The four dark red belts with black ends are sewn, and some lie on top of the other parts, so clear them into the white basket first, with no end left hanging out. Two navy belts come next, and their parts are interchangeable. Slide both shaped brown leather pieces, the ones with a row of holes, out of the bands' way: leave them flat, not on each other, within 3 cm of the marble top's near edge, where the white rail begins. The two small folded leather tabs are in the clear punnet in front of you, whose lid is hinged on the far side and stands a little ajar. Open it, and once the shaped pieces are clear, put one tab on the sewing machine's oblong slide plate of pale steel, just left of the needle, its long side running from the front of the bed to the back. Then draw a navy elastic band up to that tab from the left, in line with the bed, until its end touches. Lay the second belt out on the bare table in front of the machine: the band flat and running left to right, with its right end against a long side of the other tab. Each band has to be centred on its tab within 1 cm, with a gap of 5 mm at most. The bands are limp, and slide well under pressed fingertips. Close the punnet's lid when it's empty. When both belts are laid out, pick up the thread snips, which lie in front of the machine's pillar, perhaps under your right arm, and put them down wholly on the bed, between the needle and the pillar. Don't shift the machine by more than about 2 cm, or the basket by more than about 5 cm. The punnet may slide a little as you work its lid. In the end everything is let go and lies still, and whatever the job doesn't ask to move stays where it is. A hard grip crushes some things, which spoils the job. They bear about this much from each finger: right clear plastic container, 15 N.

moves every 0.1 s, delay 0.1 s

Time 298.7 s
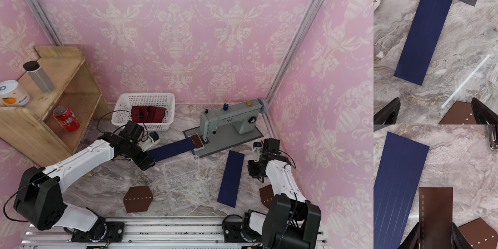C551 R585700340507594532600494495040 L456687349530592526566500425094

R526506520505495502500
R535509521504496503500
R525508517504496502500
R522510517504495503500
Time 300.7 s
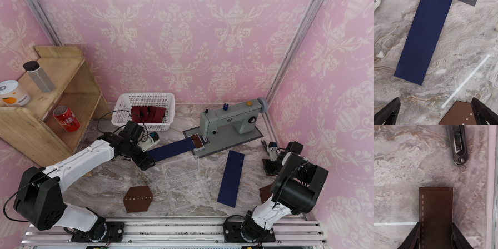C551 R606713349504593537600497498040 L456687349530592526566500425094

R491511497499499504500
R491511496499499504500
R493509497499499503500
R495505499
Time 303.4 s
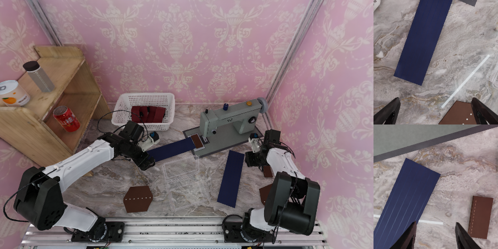C551 R577696353494592539599502511053 L456687349530592526566500425094

R480475507502505498500
R477475507501505498500
R469471509502503498500
R478474508503504498500
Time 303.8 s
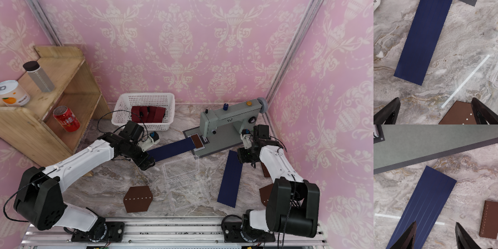C551 R567691356493592538599502513053 L456687349530592526566500425094

R480474507503505498500
R478474506503505498500
R469470508503503498500
R478475508504504498500
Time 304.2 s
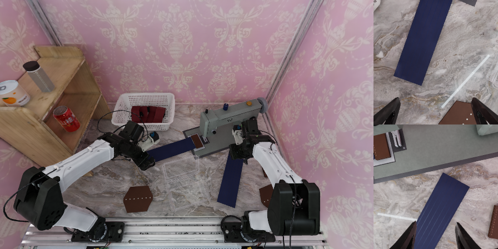C551 R556686357492591540599502516053 L456687349530592526566500425094

R479477507503504498500
R478479507502505498500
R469475509502503498500
R478479509503504499500
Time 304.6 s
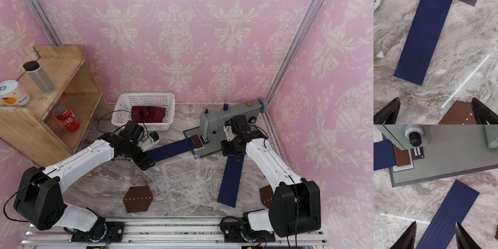C551 R546680359491591541598502518053 L456687349530592526566500425094

R479480508502505498500
R476482507502505498500
R467478509503503498500
R476481507503503498500
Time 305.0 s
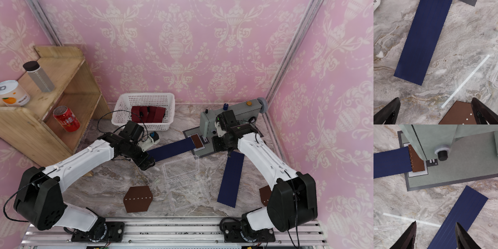C551 R535676361489591541598502521053 L456687349530592526566500425094

R478482507503505498500
R475484506503505498500
R465482507504503498500
R475485506504503499500
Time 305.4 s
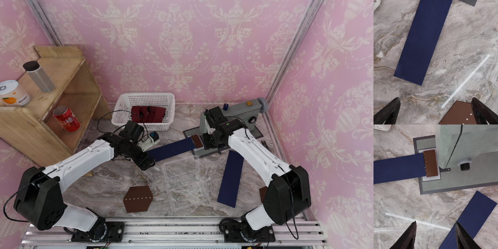C551 R525673362489590541597502523053 L456687349530592526566500425094

R476487505504504499500
R474489504504505498500
R464489504505503498500
R471490504505503499500
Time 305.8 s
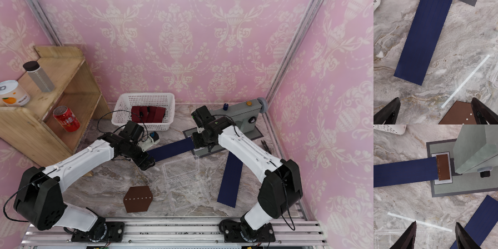C551 R513671362488590542597501526053 L456687349530592526566500425094

R475494502505504499500
R473496501506505499500
R467497501507504499500
R471496502507503500500
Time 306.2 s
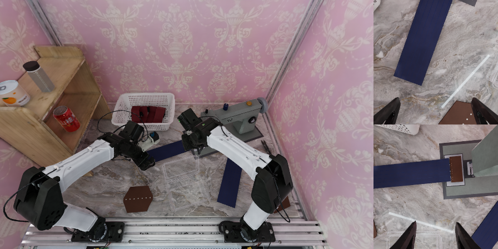C551 R503673359488590542596500528053 L456687349530592526566500425094

R478497504507504501500
R483496505508505501500
R484497505508505501500
R484499503507504501500
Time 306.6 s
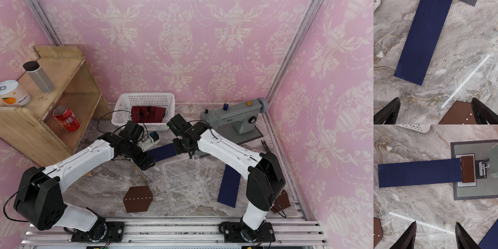C551 R496675357487589543596500529053 L456687349530592526566500425094

R488500504507504501500
R492500505506504500500
R494502505506504499500
R494502504505504499500
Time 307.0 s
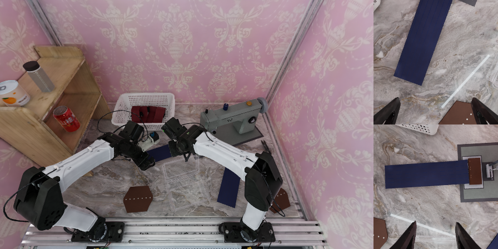C551 R492676356485588545595501530053 L456687349530592526566500425094

R494502504505504499500
R494502503505504499500
R496501504505504499500
R499500505504504499500
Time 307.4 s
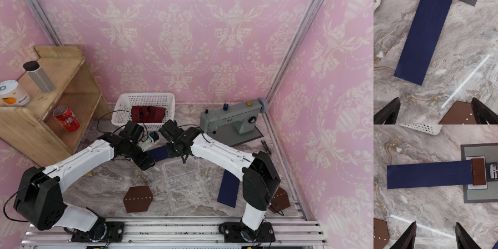C551 R490677355485588546595500530053 L456687349530592526566500425094

R501499506504504499500
R502498507504504499500
R502498507504504499500
R502498506504504499500
R502498505504504499500
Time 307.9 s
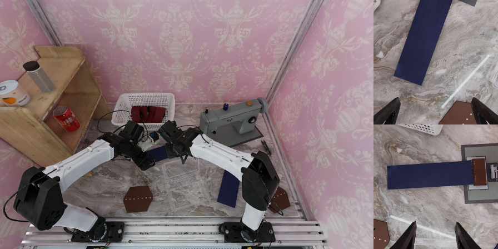C551 R490677356486587547596500529053 L456687349530592526566500425094

R501498504503503500500
R500499502
hold
hold
